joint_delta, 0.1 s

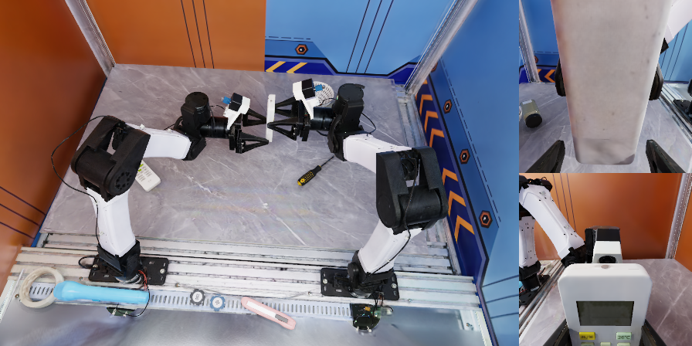R joints 13 100 56 44 -77 2, 347 -54 252, 0 100 -1, 100 0 -2, 52. L joints -26 111 59 51 64 0, 346 -31 194, 0 -100 -3, -100 -1 4, 71. Camera -162 -40 842, 50 2 -86, 6 -100 1

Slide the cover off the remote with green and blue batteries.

R500500500500500500459 L497503502499495512499
